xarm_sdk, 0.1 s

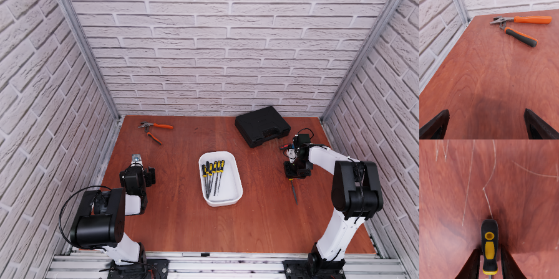R 375 -308 16, 15 -1 -99, 0 -100 1, 23. L 371 373 55, 83 30 -47, 24 -95 -19, 85. Camera -118 66 886, 63 0 -78, 0 -100 1
right.set_servo_cartesian([374.5, -308.4, 15.7, 179.6, -8.9, 0.2])
right.set_gripper_position(225)
left.set_servo_cartesian([370.9, 373.3, 55.4, -158.0, -59.2, -5.0])
left.set_gripper_position(850)

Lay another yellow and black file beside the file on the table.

right.set_servo_cartesian([377.5, -281.3, 61.5, 179.5, -10.2, -1.1])
right.set_gripper_position(224)
left.set_servo_cartesian([370.9, 373.4, 55.5, -158.0, -59.3, -4.9])
